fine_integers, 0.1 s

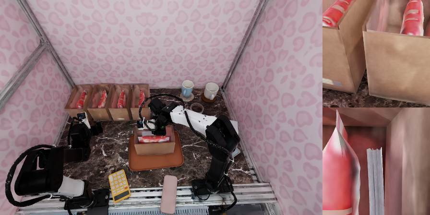R 283 -32 116, 8 36 -93, 100 1 9, 6. L 380 330 112, 93 10 -36, 11 -99 1, 94. Camera -137 -26 881, 61 -7 -79, -10 -100 1
28269,-3176,11569,-20321,-20843,-4742,558,37964,32964,11224,-25375,-1525,-17488,9417

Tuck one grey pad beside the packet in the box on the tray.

28420,-3337,11980,-20360,-20840,-4886,108,37975,32973,11250,-25366,-1529,-17497,9437
